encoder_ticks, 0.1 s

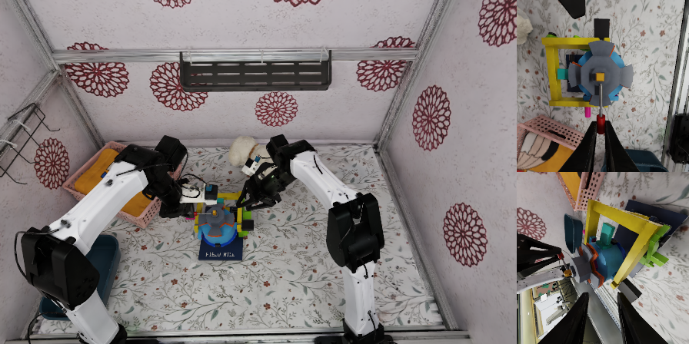R joints 22 119 107 -71 -49 6, 342 -24 190, -21 73 -65, 26 -61 -75, 37. L joints -23 101 98 -78 14 66, 311 129 205, 6 -29 -96, -100 0 -6, 10. Camera -136 -55 900, 65 -1 -76, -2 -100 0
2300,3399,3265,1243,1489,2116,37,1784,3201,3163,1164,2208,2799,10

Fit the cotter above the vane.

2300,3399,3265,1243,1489,2115,36,1777,3200,3160,1171,2206,2793,0
